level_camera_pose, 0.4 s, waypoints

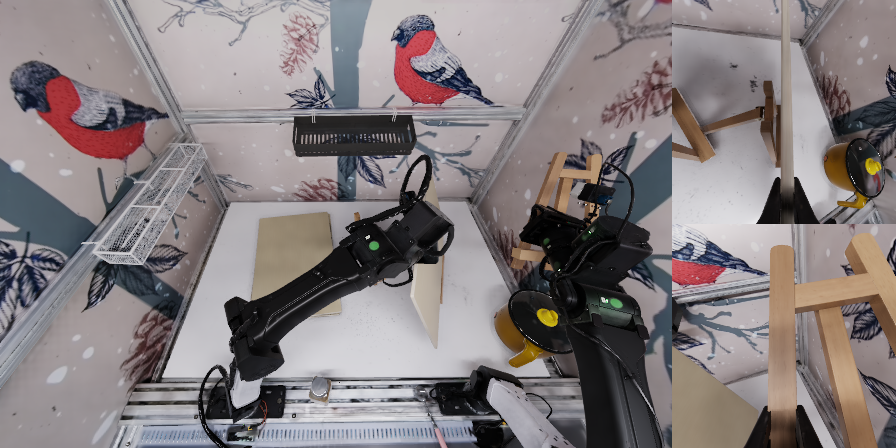R 457 397 368, 26 13 96, 95 11 -28, 18. L 193 463 328, 51 63 58, 86 -43 -28, 8. Camera 797, -1 77 64, 100 1 0
R614599342526513596595511472018 L548616332551563558586457472008

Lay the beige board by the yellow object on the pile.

R614599342526513596595511472000 L549610333554557562583452471000
